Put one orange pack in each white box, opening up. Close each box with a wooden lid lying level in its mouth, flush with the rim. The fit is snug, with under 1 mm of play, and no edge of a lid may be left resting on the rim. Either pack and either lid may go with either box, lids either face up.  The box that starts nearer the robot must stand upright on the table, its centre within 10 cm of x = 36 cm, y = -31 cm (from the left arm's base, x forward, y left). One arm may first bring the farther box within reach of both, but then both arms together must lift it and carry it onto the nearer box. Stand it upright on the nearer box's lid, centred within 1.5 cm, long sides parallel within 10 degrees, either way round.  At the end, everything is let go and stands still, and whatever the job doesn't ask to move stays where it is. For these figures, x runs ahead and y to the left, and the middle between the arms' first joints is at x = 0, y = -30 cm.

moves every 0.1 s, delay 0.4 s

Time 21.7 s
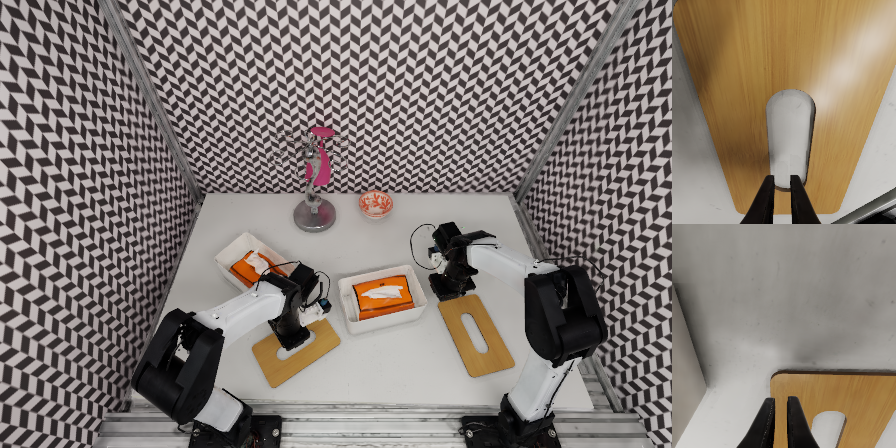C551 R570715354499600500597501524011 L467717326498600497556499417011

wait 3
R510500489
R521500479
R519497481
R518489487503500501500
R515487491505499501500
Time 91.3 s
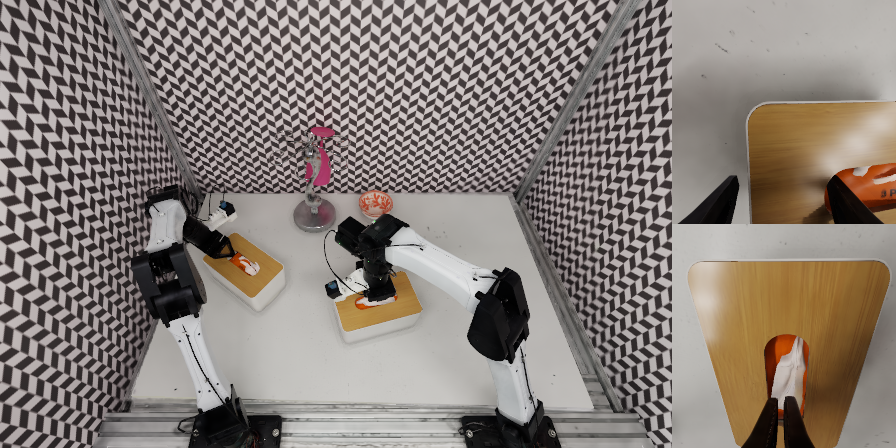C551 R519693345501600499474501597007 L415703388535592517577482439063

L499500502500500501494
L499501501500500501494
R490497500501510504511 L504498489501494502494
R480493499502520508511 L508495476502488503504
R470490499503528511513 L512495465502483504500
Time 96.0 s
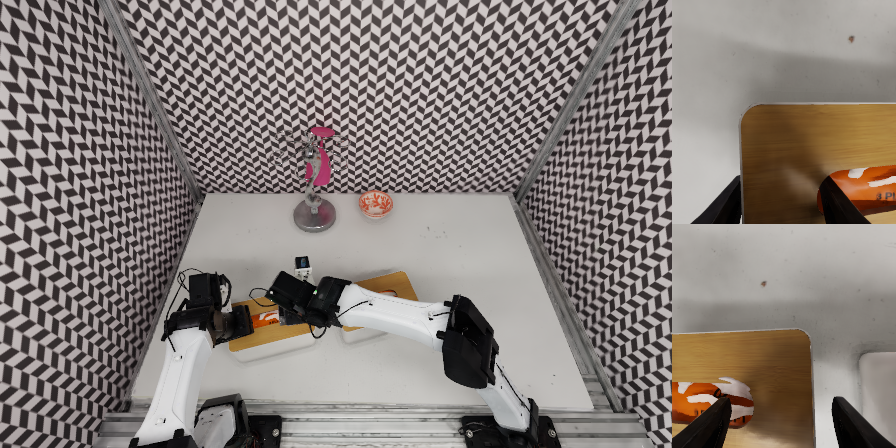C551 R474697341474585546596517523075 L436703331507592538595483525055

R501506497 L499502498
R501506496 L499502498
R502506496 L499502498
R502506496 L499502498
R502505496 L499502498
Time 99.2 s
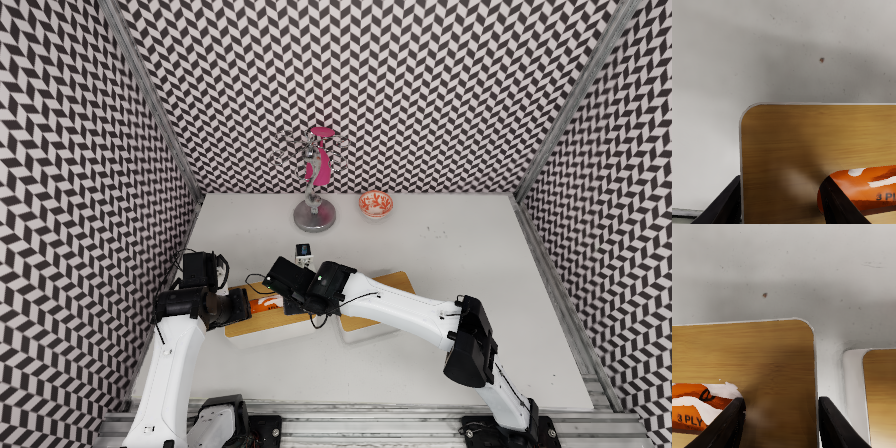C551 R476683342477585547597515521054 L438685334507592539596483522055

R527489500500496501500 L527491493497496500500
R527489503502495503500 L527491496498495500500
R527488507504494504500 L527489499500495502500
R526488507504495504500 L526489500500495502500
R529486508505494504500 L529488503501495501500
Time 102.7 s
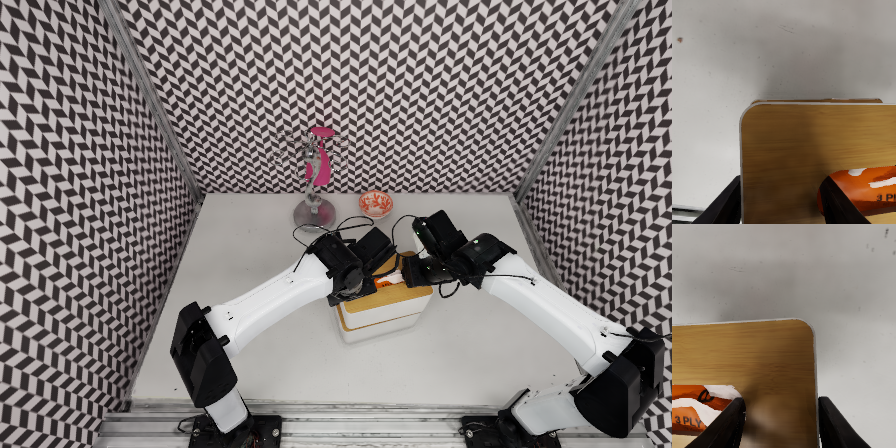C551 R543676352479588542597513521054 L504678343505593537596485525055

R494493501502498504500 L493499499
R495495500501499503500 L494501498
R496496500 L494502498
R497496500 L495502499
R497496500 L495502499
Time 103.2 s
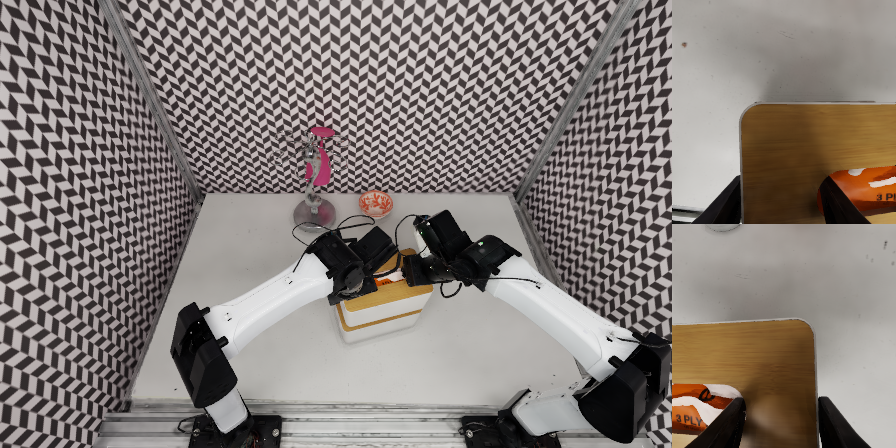C551 R542674352476586545596514523054 L504676343504592538595485526055

R497496500 L496502499
R498496500 L496502500
R498497501 L497502500
R498497501 L497502500
R499498501 L497502500
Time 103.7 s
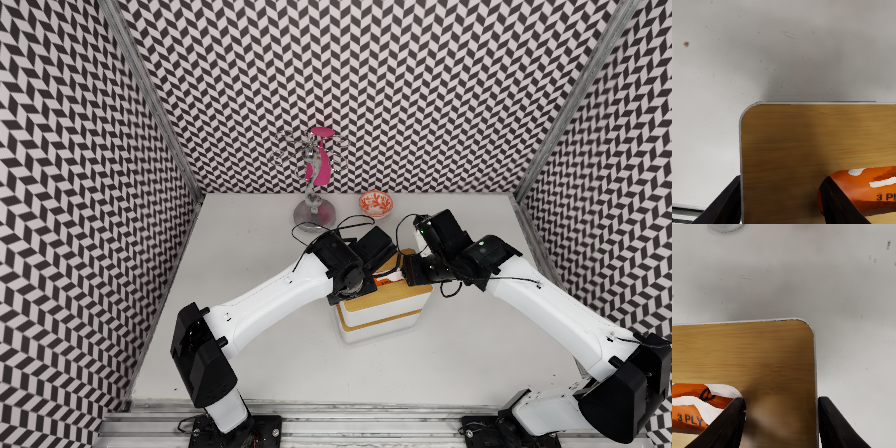C551 R542674352475586544596515524054 L504676343504592538595485526055

L498503500
L498503500
L498503500
L498503500
R498502499 L497506499
R497505498 L496508498
R497505498 L496509497
R498505498 L497508498
R500505499 L499508499
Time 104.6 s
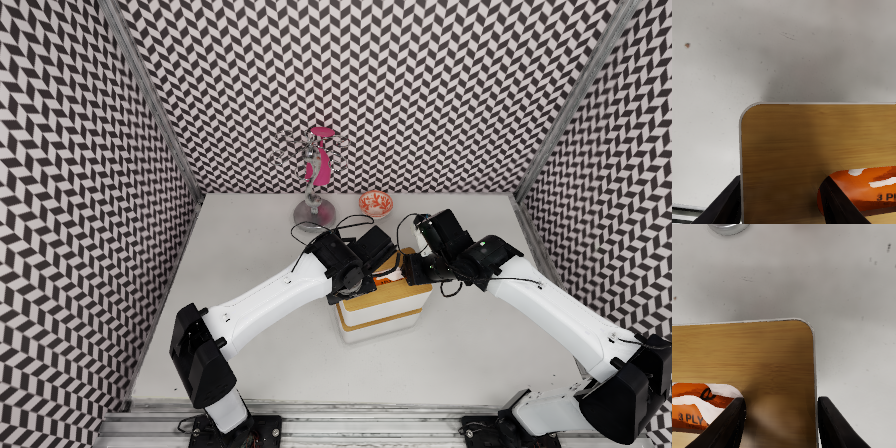C551 R542673352474586545596516524053 L504676343504592539595485526055

R500506500 L499509500
R501507500 L499510500
R501504500 L499508500
R501502500 L499505500
L499503500
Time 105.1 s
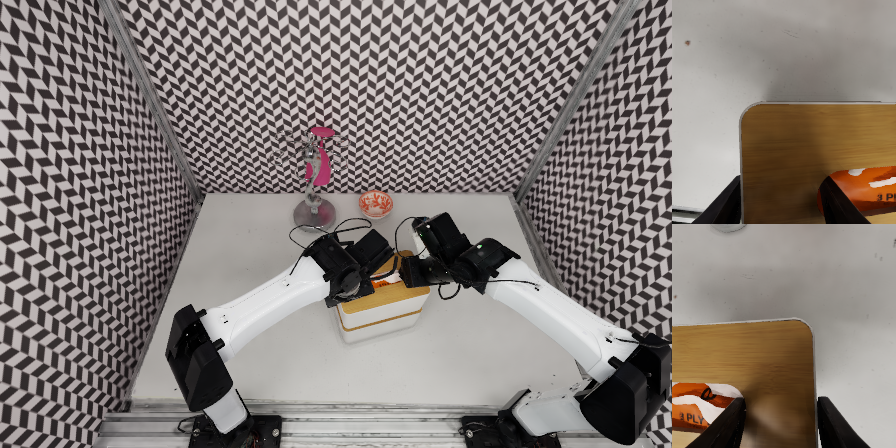C551 R541675352474586545596517524053 L503678342504592539595485526055

L499503500
L499503500
L499503500
L500503500
L499503500
R501500500501500499523 L499503500499500501521
R500500500501500499523 L499503500499500501521
R503505500499500497515 L503501499499501499513
R506518500494501494500 L508500499500502497500
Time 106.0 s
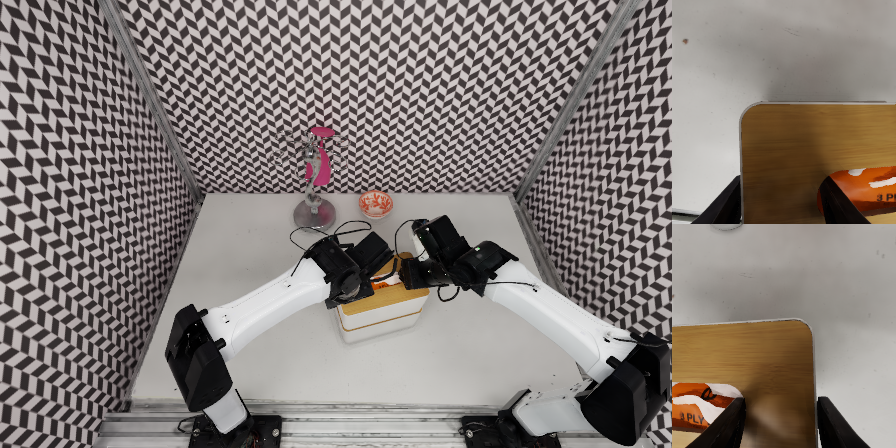C551 R541677352474586545596517524053 L503679342504592539595485526054

R506522500493501493500 L508500499500501497500
R506519499494501494500 L508500499500501497500
R506504498496501496500 L507492499
R505490498498501497500 L507485499
R503482499 L507479499
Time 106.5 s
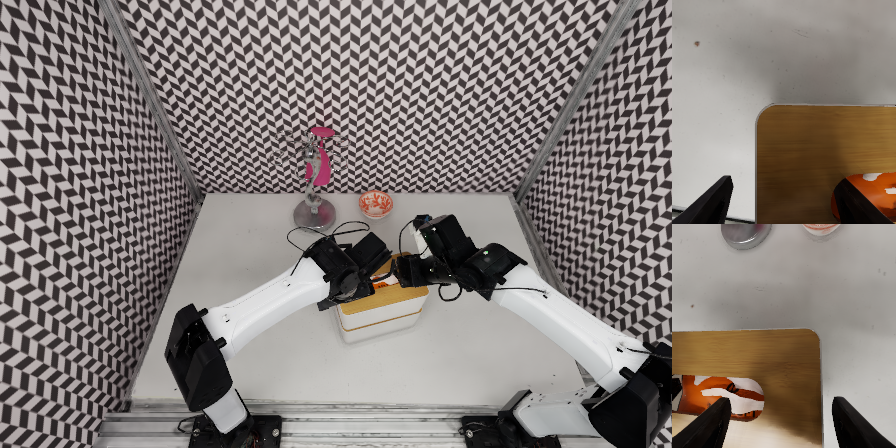C551 R539673352469582549594520526075 L500680342500593538596489527075

R503480500 L507472499500501497500
R505487499 L507473499501501496500
R505493498498501497500 L506476499501501496500
R505496497498501497500 L504482497500501497500
R505496497 L504483497500501497500
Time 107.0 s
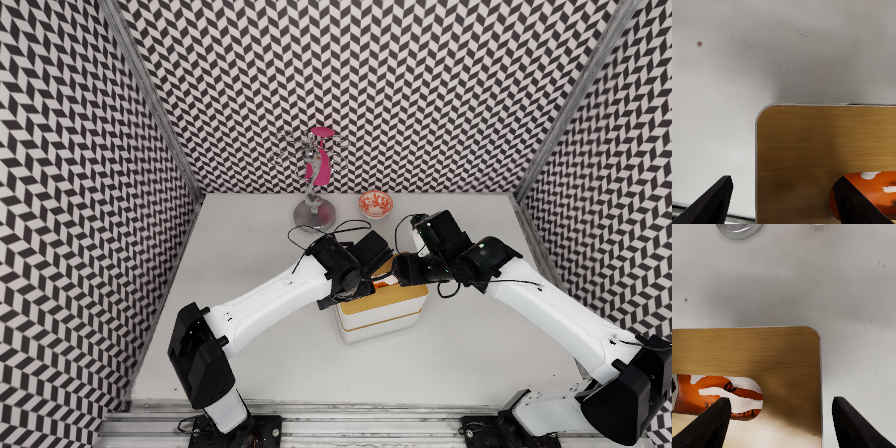C551 R539671352471584546595518526075 L500679342499593537596490527075

R511494490 L499482491501501496500
R514493485 L495481486501501496500
R515492483 L493481485501501495500
R516490483 L491479483502500494500
R516494484 L492480483502501494500
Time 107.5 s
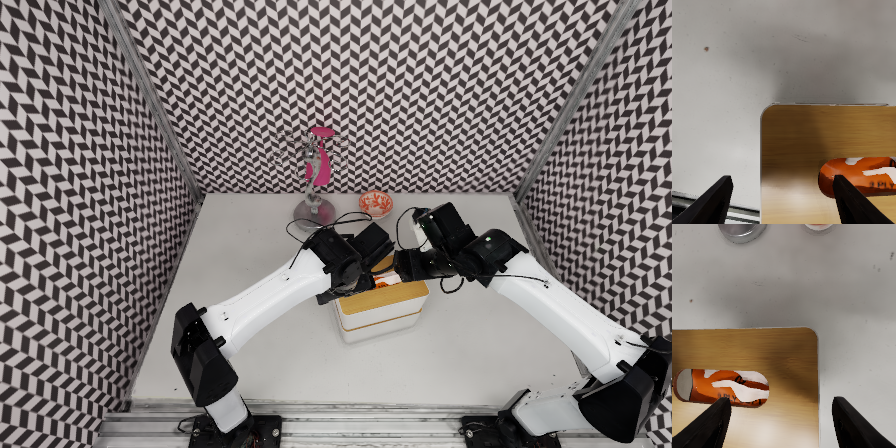C551 R540667351472585545595518525075 L500674342498593537596491527075

R515499485 L494483484502501495500
R513502486 L496485487502500495500
R512502488 L498486488502500495500
R512502489 L498486489502500495500
R511502489 L497485489502500495500
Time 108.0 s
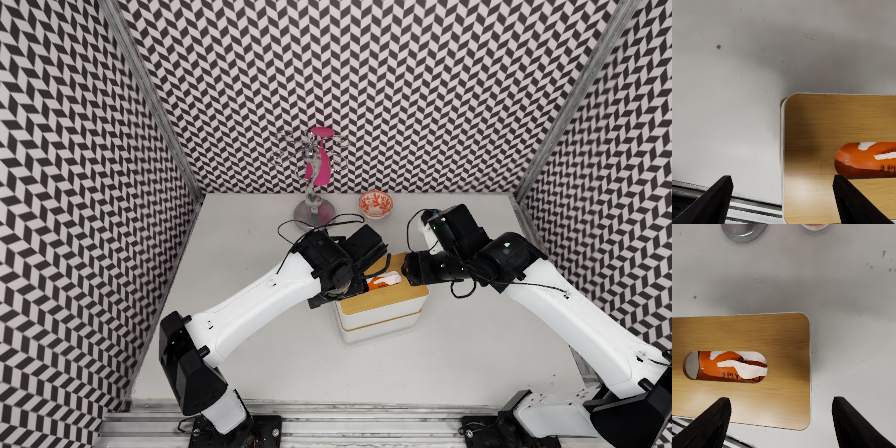C551 R543663347471584546595518526075 L496671338498593536596491527075

R512502489 L497485490502500495500
R510502491 L498486492502500495500
R508503493 L500488493502500495500
R507504495 L502489494502500495500
R506505496 L503489495502500494500
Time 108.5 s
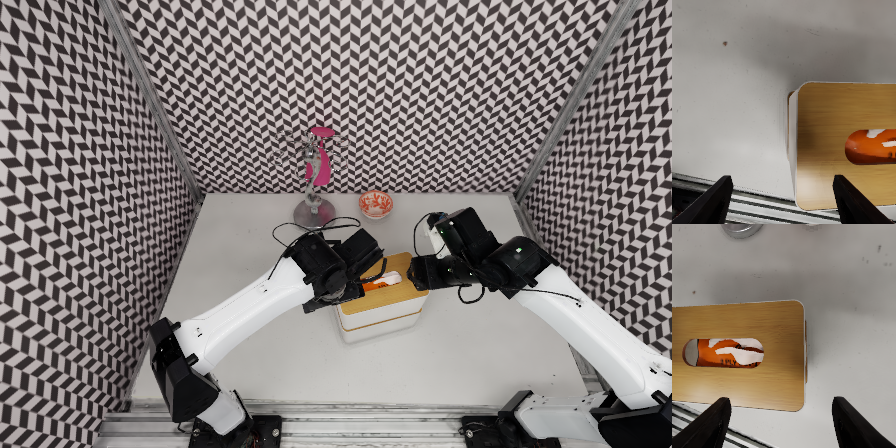C551 R545662344472585545595518525075 L493670335498593536596492526075

R506504497 L503488496502500494500
R506504497 L503488496503499494500
R505502497 L504489496502500495500
R503501498 L504493498501500496500
L503497500
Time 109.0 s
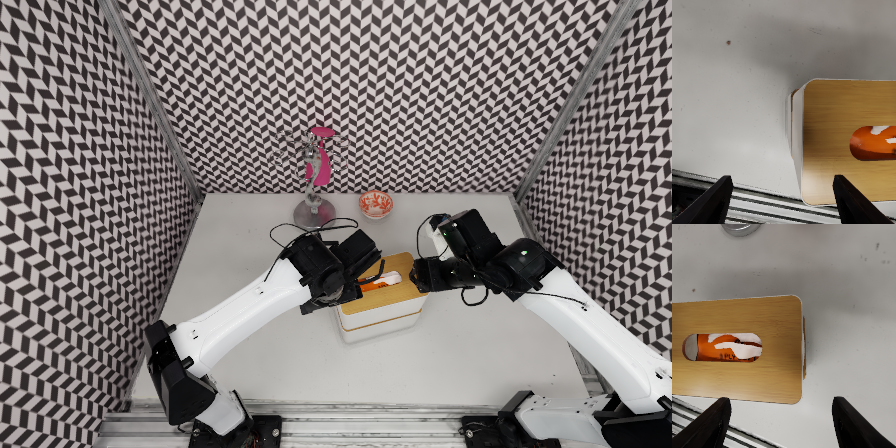C551 R546662342472585545595518525075 L492669334498593536596492526075

L503498501
L503498501
L503498501
L502498502
L502498502
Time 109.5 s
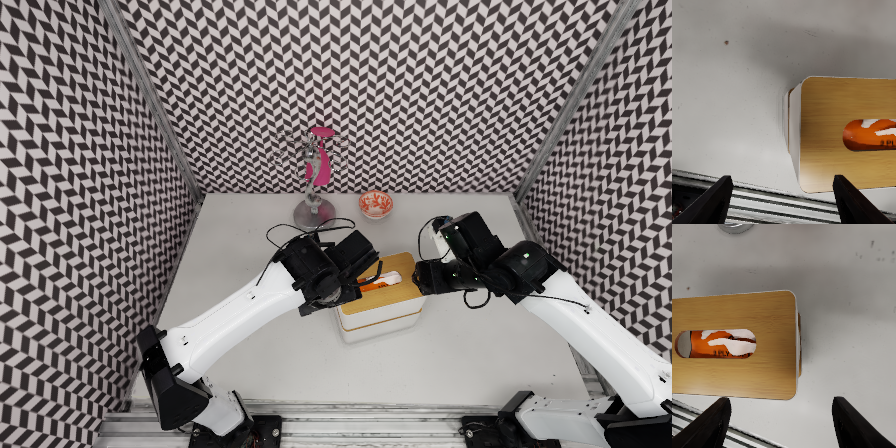C551 R548662342474585545596516525075 L492667333501593537596488526075

L502499502
L501500501
L501501501
hold
hold
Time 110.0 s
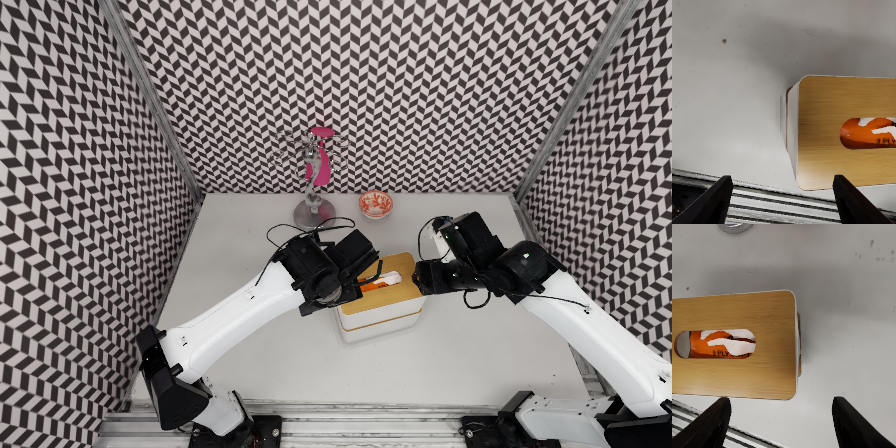C551 R548662341474585545596516524075 L493666333502593537596487526075

hold
hold
hold
hold
hold
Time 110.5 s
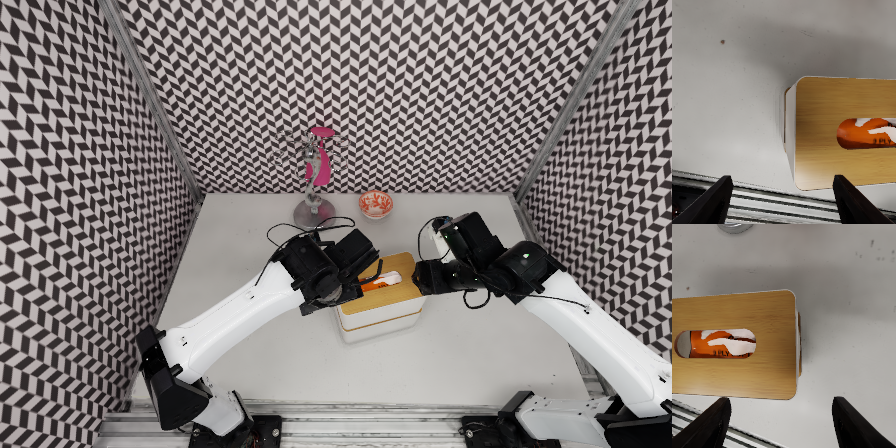C551 R548662341474585545596516524075 L493666333503593538596486526075

hold
hold
hold
hold
hold
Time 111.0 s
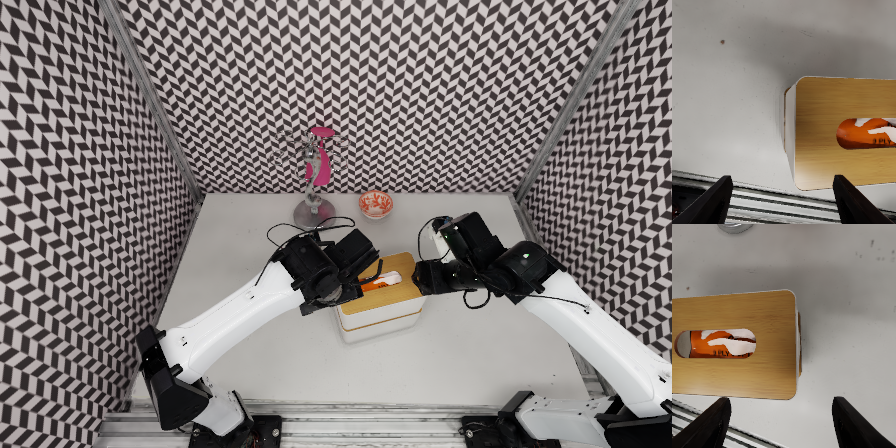C551 R548662341474585545596516524075 L493666333503593538596486526075

hold
hold
hold
hold
hold
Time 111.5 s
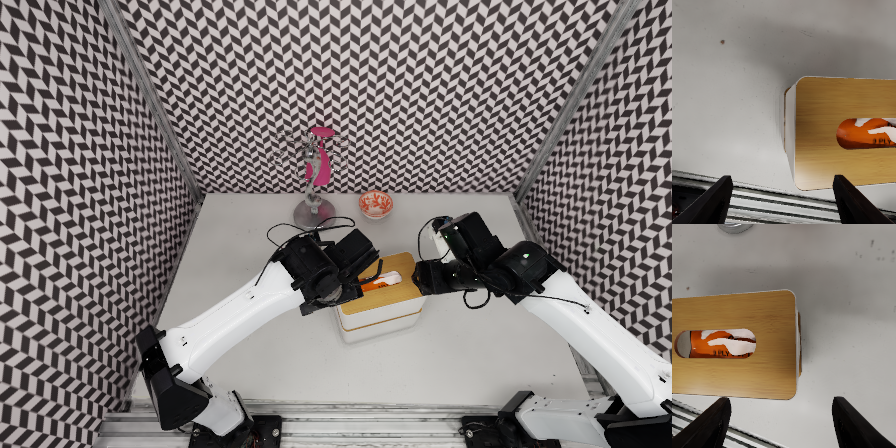C551 R548662341474585545596516524075 L493666333503593538596486526075

done
